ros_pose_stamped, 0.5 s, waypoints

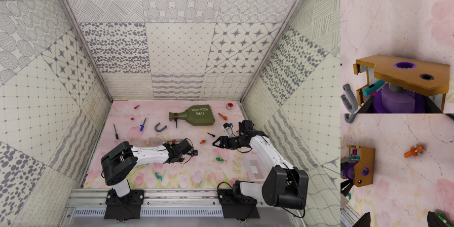R 250 -227 127, 25 59 -77, 15 -80 -57, 65. L 241 5 61, 53 -19 -83, -85 -3 -53, 54. Camera -128 62 882, 63 0 -77, 0 -100 0
right_pose: {position: {x: 0.2500, y: -0.2273, z: 0.1270}, orientation: {x: -0.939, y: -0.035, z: -0.144, w: 0.310}}
right_gripper: {position: 0.0651}
left_pose: {position: {x: 0.2415, y: 0.0047, z: 0.0613}, orientation: {x: -0.666, y: 0.685, z: -0.265, w: 0.127}}
left_gripper: {position: 0.0535}

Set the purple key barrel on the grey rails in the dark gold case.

right_pose: {position: {x: 0.2500, y: -0.2273, z: 0.1273}, orientation: {x: -0.938, y: -0.033, z: -0.146, w: 0.313}}
right_gripper: {position: 0.0659}
left_pose: {position: {x: 0.2457, y: 0.0047, z: 0.0395}, orientation: {x: -0.666, y: 0.693, z: -0.247, w: 0.123}}
left_gripper: {position: 0.0130}
